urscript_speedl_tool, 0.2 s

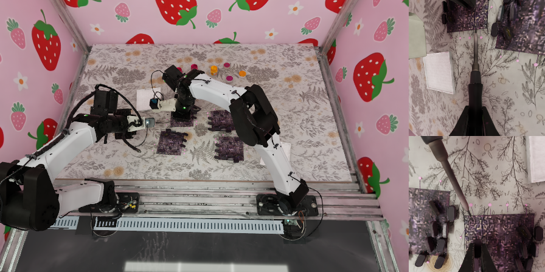R -119 792 494, -32 95 3, 3 -2 100, 9. L -265 750 446, 26 83 49, 4 50 -86, 15. Camera 832, -2 89 46, 100 2 0

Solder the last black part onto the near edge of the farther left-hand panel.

speedl(in_tool([-0.007, 0.001, 0.015, 0.00, 0.00, 0.00]), a=5) # right
rq_move(255) # right
speedl(in_tool([0.000, 0.000, 0.000, 0.00, 0.00, 0.00]), a=5) # left
rq_move(255) # left
